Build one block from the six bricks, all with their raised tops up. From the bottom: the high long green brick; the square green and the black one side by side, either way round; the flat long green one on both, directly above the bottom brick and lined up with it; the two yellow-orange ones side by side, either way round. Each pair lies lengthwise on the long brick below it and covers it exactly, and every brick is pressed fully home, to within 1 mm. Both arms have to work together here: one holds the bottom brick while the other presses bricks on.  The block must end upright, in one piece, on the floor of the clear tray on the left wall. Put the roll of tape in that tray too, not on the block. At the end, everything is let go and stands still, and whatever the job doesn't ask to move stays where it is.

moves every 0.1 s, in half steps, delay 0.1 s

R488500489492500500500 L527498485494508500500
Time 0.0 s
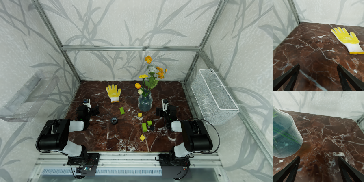C550 R556710379489551585599495515094 L406708377490550586599497513094

R479500479486502499500 L553496468488518499500
R475496475484502499500 L562494463488520499500
R475488475484504499491 L568494455486524501495
R477490475480506499491 L570508449480524501495
R477492477480506499495 L566512449478522501500
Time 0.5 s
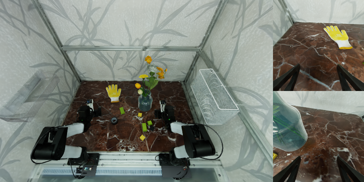C550 R551711374488559580598496518088 L415705373498553585600498504091

R477492473478508499495 L568512447476522503500
R479496469476508499495 L568512447476522503500
R479494469478508499500 L566508449478522503500
R477494467478508497495 L566498453480522503494
R476494465476510497495 L568490457482520505494
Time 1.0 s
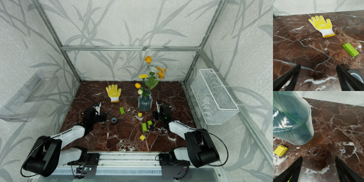C550 R545711368489570571598497518080 L430707363512564576599499485089

R476492465476510497500 L572484459484522505500
R476490463474510499494 L572486457484520505500
R476490459472510499494 L566492455482518507500
R476490457472510497500 L562494459484516507500
R466490448466510496493 L549518468488512505495
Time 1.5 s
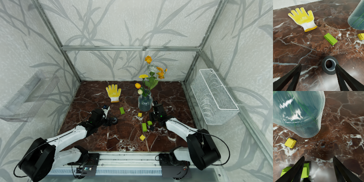C550 R537711361491581559598498518071 L446706353524572565594500466085

R459494438460510494493 L537546478490508506495
R451500428454512494489 L517544489492502506500
R454508420448512492492 L506522496
R475510431456514492500 L502496506504496498500
R477508433458512492492 L504490510506496496500
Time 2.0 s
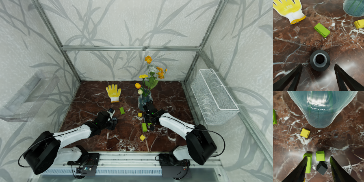C550 R524709349494593537599500517057 L452713349525578557592501460081

R475508433458512494492 L502492508506496496500
R467504436460508494500 L502492506506498498500
R478502451470508497500 L500496504
R492512460476506497500
R497520468482506497500
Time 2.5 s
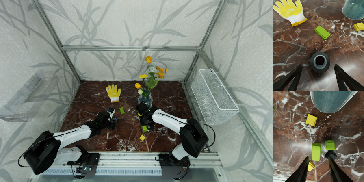C550 R519710340497598519599501513050 L452712350525577559592501461081

R493526474484504497500
R493524478486502497500
R495522482488502497500
R495520484490502498500
R493520484492502498500
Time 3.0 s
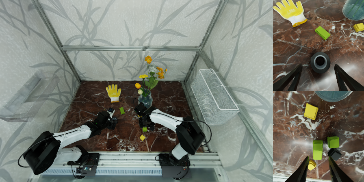C550 R518713338498599513599500512050 L452712350525576560592501461081

R493520484492502498500
R495518486492502500500
R501514488494502500500
R503510488
R505508488
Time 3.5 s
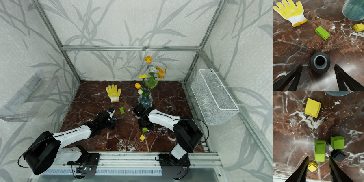C550 R516716337498599511599501512050 L452712350525576560592501461081

R504506490
R504504490
R504504490
R504504490
R504504492
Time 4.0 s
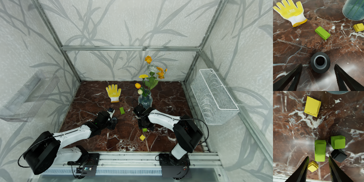C550 R516716336497599510599501511050 L452712350525576560592501461081

R504502494
hold
hold
hold
hold
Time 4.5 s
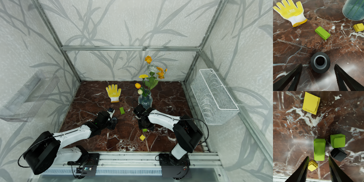C550 R517716335498600509599501511050 L452712350525576560592501461081

hold
R500512504 L508510506
R500520504500502500500 L513518513
R502526506 L517524517
R500522508 L515520517
R497516512504504502500 L513512517
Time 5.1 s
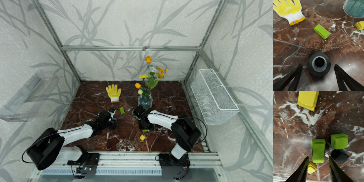C550 R518720335500600507599499511050 L453715350524578558592501460081

R493514512 L511508515
R495514512 L507512512
R498516510 L506516508
R498516510 L502520506
R498510510 L502516504
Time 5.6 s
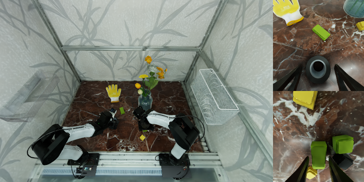C550 R517723335500600507599499510050 L455717352525576559592501460081

R498504510 L502510506
R498500510 L502506504
R498500510 L500506504
R500500508 L500506502
R500500508 L498508502
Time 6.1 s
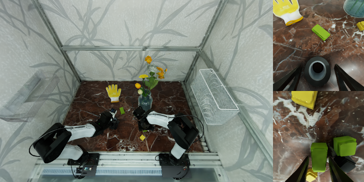C550 R517724335500600508599499510050 L455718352526576560592501460081

R500500506 L498508500
R500500506 L498504502
R502500504
hold
hold
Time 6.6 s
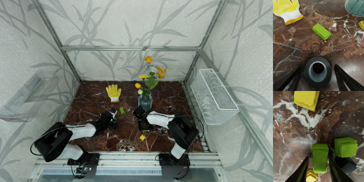C550 R517724336499600509599500510050 L455719352525576560592501460081

hold
hold
R502498502500500500469 L500500500498498500467
R500500502500500500469 L500500500498498500467
R500500500500500500484 L500500500498500500483
R500500500500498500488 L500500500498500500490
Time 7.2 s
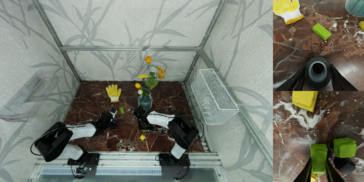C550 R517724336499600509600500509031 L455719352525576560592501461058

R500500500500498500488 L500500500498500500490
R500500500500500500488 L502500498498500500490
hold
hold
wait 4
R498454500 L498470496
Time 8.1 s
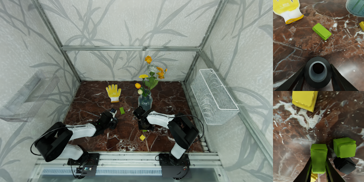C550 R517724336499600509600500509031 L455719352524577559592500461058

R496410500 L496440492
R478398501502514500490 L493414488
R460406498504528502490 L494396492506500496490
R470444489500528500490 L494424492
R473476481496532498490 L482436489500496500490
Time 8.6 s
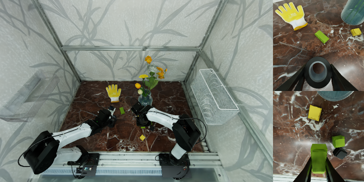C550 R512711338498599511600502503031 L454706352525576561593500462058

R475496483494536496490 L471436487500492502490
R466502488496538496490 L468424493504490498490
R458500492500538498490 L462410498508486496490
R458496496500540500490 L450414504510482498490
R458496496502540500490 L444416501508480498490
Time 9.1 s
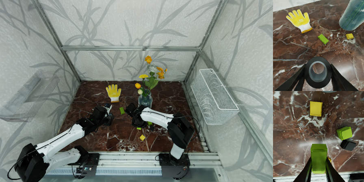C550 R506711336502600509599500484031 L449694349523576561594500466058

R472494497502530500490 L458440502508484500490
R474496495500530498490 L458438502508484500490
R470496495500532498490 L454434502508482500490
R460498496500536498490 L444416505512478499490
R470498493500528498490 L458426506514484497490
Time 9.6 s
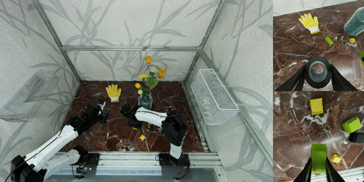C550 R498712336503600509593500463031 L440681349515575565597500478058

R474498493500528498490 L458428504514484499490
R472498493500532498490 L454432502510484500490
R462500492500534498490 L446416504512480501490
R472500493500526498490 L458428504514484499490
R480514491500524496490 L458428502514486499490
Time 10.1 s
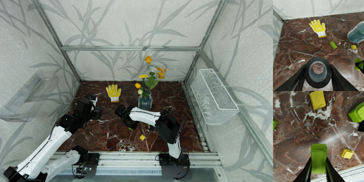C550 R491713336504600508586501449031 L433670349509572569599500487058

R486524491500522496490 L454430500512484501490
R480536493500522496490 L446416502514482501490
R482526495500516498490 L464430502514488501490
R484526499502510500490 L462432502512488503490
R486526501504506502490 L456432500510488502490
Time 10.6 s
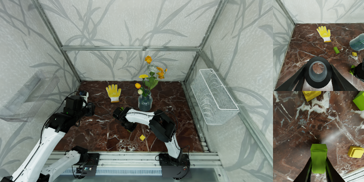C550 R490719335507600506579498439031 L424658348502569572600499499058

R490536500 L446416502514482503490
R496532496 L464432502514490503490
R500522494 L468436501512492505490
R496508496 L460436500510490504490
R498504494 L448418502512486505490
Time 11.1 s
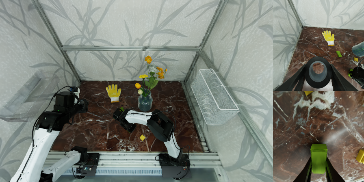C550 R488724336505600507578500437031 L416647348493566574600499510058

R500504494 L466432502512492503490
R502504492 L468434501512492505490
R502504494 L464434498510492504490
R504504496 L452418500512486505490
R504502498 L466434500512492505490
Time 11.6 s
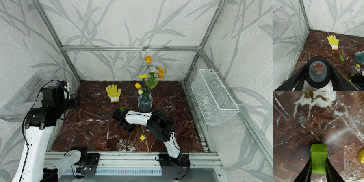C550 R488724335506600508578501438031 L406633348483564575597499523058

R504500498 L470438499510494504490
R504502498 L464436498510492504490
R504500498 L456424500512488507490
R504500498 L468436501512494507490
R504500498 L476448499508496506490
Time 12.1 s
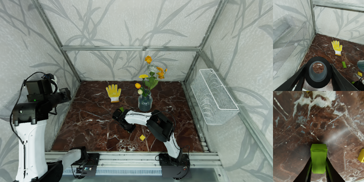C550 R488724335506600508578501437031 L398623348475561575595499532058

R504502498 L478452497508496506490
L480452501508496506490
L482458501510498506490
L484464501508498504490
L486468501508500504490
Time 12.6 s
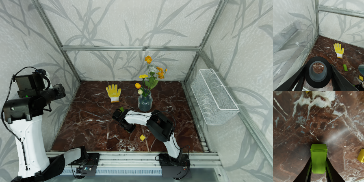C550 R488724335506599508578500437031 L394617348471560575593499537058

L490466502508500506490
L492468502510502506490
L490466502510500506490
L490468504510500506490
L494470506508502506490
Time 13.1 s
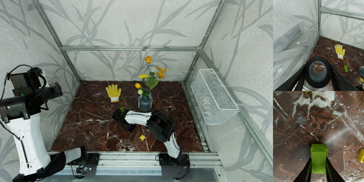C550 R488724335506599508578500437031 L392614347469559574592499540058

L496478504508502506490
L498480504508502506490
L498482502508502506490
L498482502508504504490
L498480504508504504490
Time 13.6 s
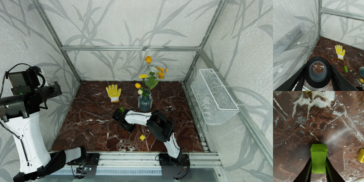C550 R488724335506599508578500437031 L391613347468559574592499540058

L498480504508502504490
L502482504508502504490
L502484504508502504490
L500488504506502502490
L500492502
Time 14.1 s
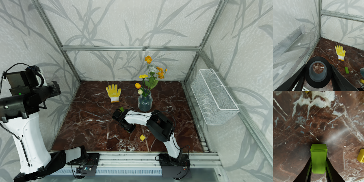C550 R488724335506599508578500437031 L391611347468557575592500540058

hold
hold
hold
hold
R500500500500500500518 L473500513502502500490
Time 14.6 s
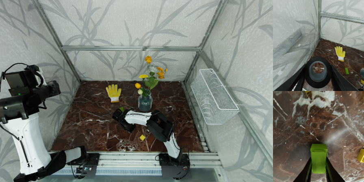C550 R488724335506599508578500437031 L391610348468556576592500539058

R500500500500500500518 L447500526
R500500500500500500514 L439500531502504500490
R492492506 L438504545502510502490
R490492506 L442498549504516502490
R490492506 L434490549508516502490
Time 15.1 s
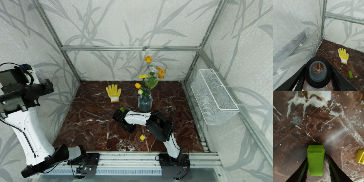C550 R489725334509599507578497438048 L379611351466556576591499541058

R490492506 L456488538506516502490
R492464508504498504500 L458488538508516502490
R492436510 L452488538508516502490
R491408512506496502500 L434486541508512502490
R485412515508496506500 L448492536506510502490
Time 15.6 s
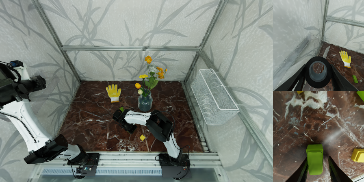C550 R491723334512599505578494438048 L366610358469553579593498537058

R493426524518492503500 L452508538500512500490
R503442526524486499500 L452518536494514498490
R503448532528484497500 L442518535494512498490
R502450540534480496500 L457556526478512491490
R508452544538478494500 L479588515465514484490
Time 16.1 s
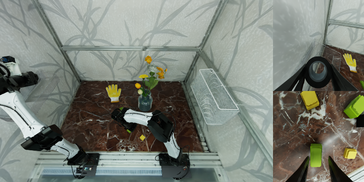C550 R493718336518598513581493442048 L352611366472552581594500533058

R504456540534480498500 L500582504467512484490
R502454546538478498500 L506588498465510484490
R498452554544476498500 L510594494461508484490
R499452560548474498500 L506596492463506486490
R499450562552472498500 L506596494467504486490
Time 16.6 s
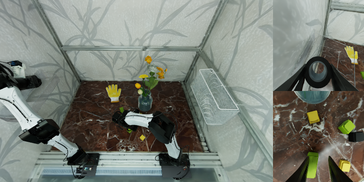C550 R500717341528590533588490454048 L349624368480568570596501527058

R499448566554472500500 L508572490474502489490
R495444568556470501500 L508546490482500491490
R491444570558470503500 L507522488490500496490
R487442569558472505500 L506520490492498494490
R485444567556474509500 L506520490492500494490
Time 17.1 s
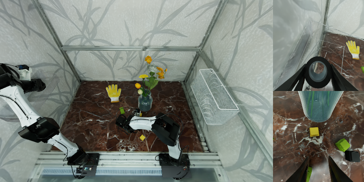C550 R507717349529577558594488469048 L349631368482574565597500526058

R481444567551478512500 L508518490492500494490
R481450567547482516500 L508516490492500496490
R479454569543486518500 L508514492494500496490
R479460567535490520500 L504510492
R473462561529494521500 L502506494
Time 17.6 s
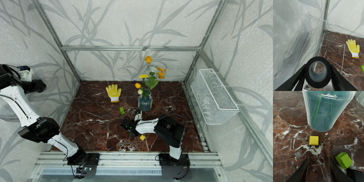C550 R510719354524565572597488479048 L350633368483576563597500526058

R472462555525496521500 L504502498
R474466547521498521500 L504502498
R478474539517500517500 L504502498
R482478537515500515500 L502502496
R484484533513500515500 L504502498
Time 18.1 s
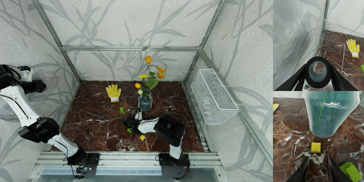C550 R509719360520562576598492481048 L350633368483576563597500526058

R486484533513500515500 L502502498
R485480529511502515500 L504502498
R481476527511500515500
R479474523511500517500 L504502498
R477472523511500517500
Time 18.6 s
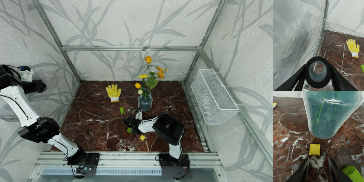C550 R510720361520561577598491482048 L350633367484576563597500526058

R479472523511502517500
R479474521511502515500
R481474519509500514500
R483478515507500512500
R485480511506500508500
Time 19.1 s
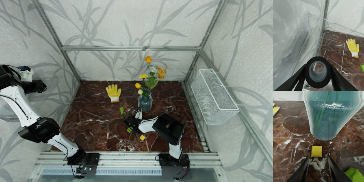C550 R509719363518560578598495481048 L350633367484576563597499526058

R488484507504500506500
R492486506
R496492502
R498494500
R500494498
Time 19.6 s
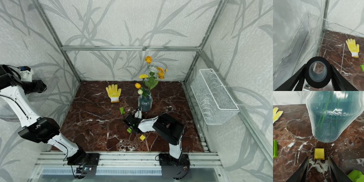C550 R508718364517558579598498481048 L350633367484576563597499526058

R500496498
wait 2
R502504498
R502504498
R500504498
R500504498
hold
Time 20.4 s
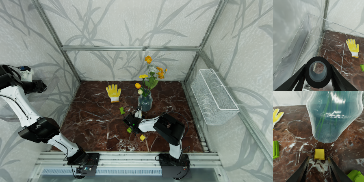C550 R508717364516558580598499481048 L350633367484576563597499526058

hold
hold
R503510512500502500500 L500502500500500498514
R507516520500504500500 L500502500500500498509
R507522526 L500500502500500500506
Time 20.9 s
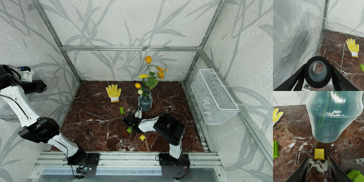C550 R508717365517558580598499480048 L351634367485577562597499526064

R507526526500506500500 L496492506
R503530516 L494490506
R499528512 L494490506
R500528508 L494490506
R502530508 L496490506
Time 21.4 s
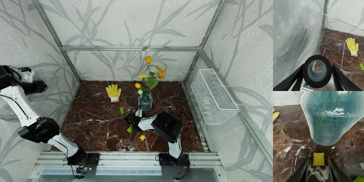C550 R509720368518558579597499478048 L351634366485578561597498526067

R502532506 L494490506
R504528504 L496490506
R504524502 L494492506
R506520502 L494496506
R506520500 L494498504
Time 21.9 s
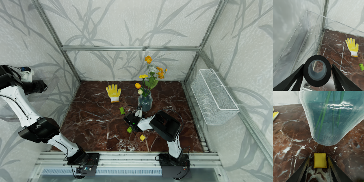C550 R508721369518558580597501478048 L351633367485577562597499526067

R508520500 L496500504
R508522500 L498500504
R508518498 L498502502
R506512498
R504506496
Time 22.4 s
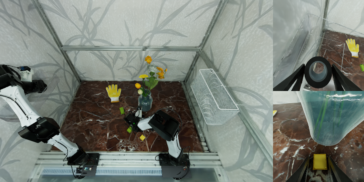C550 R509723369519558579597500477048 L350633367484576563597499526067

R502504498
R502502498
hold
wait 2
R502502498500500500470 L504470496510498502500
R500500500500500500470 L508440492518498505500
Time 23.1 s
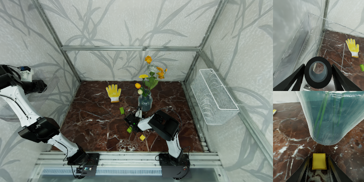C550 R509724369519558579597499477042 L350633367484576563597499526067

R500500500500500500484 L513412489528498507500
R500500500500500500489 L513424487524498505500
R500500500500500500489 L527436475522498503500
R500500500500500500489 L545434468524498503500
L558422459528498505500
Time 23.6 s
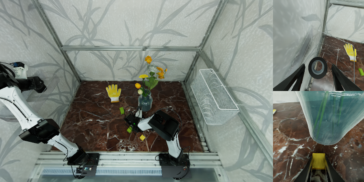C550 R509724369519558579597499477031 L352623366481568571596499527067

L574430459524500507500
L582452464516502505500
L587480470506506500500
L563494483
L559500479
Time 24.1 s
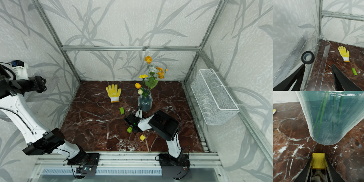C550 R509724369519558579597499477031 L367613359481559579597499524067

L563506473496500498500
L580506468496502498500
L561498469
R500472500 L561512469496498500500
R502444498 L563528475492496498500
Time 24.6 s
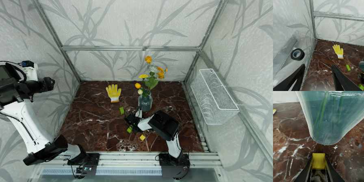C550 R509724369519558579597499477031 L380611357485558580598499519067

R502418498 L575540479488496497500
R498420502 L547524482494492500500
R509428488502504504490 L535532490494486502500
R529448469500506500490 L528546497494484502500
R544452452500508500490 L542562504490486502500
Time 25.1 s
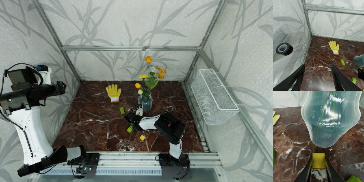C550 R511715368519559579597499477031 L395618355489563577599498516067

R540460462502508500490 L524540503496486502500
R542472456504510500490 L516536505498482502500
R548484450504512500490 L520540507498480502500
R561490439504514500490 L534556508496482502500
R548484454506512502490 L522542507498484502500
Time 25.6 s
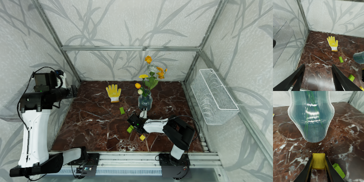C550 R519713359523561576596497473031 L406630357489569571599499516067

R546482456508514502490 L516542507498482502495
R550482452510514502490 L520542509500482502495
R561486443508514500490 L534558512496484502500
R550484456508512500490 L522544507498484502500
R550484458508514500490 L520544509498482502500
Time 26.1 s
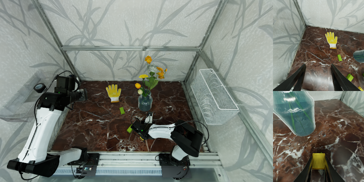C550 R530713348528561574594497467031 L417642359488574566598499518063

R554486452508514500490 L523550513498482502500
R565488443508516500490 L535568516492484502500
R554486456508514500490 L521554513494486504500
R552488458508514498490 L521552513496484502500
R554492456508512498490 L526552511496484502500
